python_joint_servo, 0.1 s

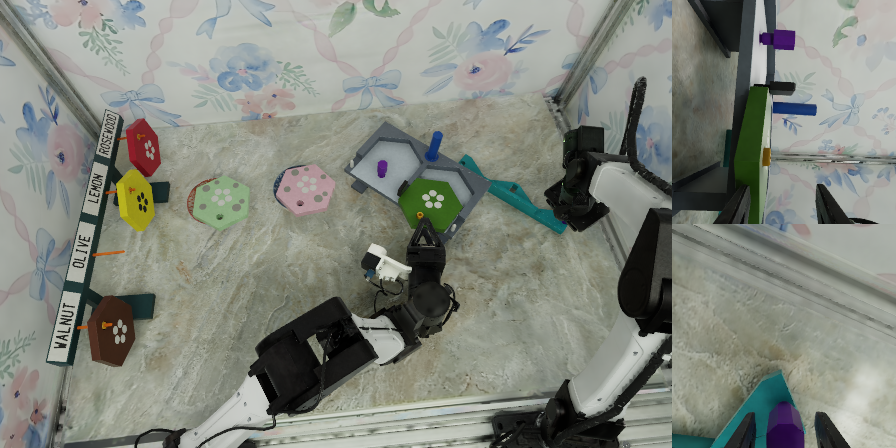R joints -13 114 79 -40 19 49, 395 -461 50, 14 -39 -91, -92 -40 3, 38. L joints -63 140 76 67 -55 -91, 365 -134 109, 99 -17 1, 0 7 100, 42. Camera 3 52 853, 47 -2 -88, -9 -100 -2
right.servo_j([-0.232, 1.985, 1.379, -0.699, 0.339, 0.864])
right.gripper.move(0.038)
left.servo_j([-1.105, 2.439, 1.328, 1.169, -0.955, -1.587])
left.gripper.move(0.042)

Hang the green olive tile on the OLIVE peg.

right.servo_j([-0.233, 1.983, 1.376, -0.695, 0.327, 0.864])
left.servo_j([-1.080, 2.491, 1.375, 1.129, -0.965, -1.567])
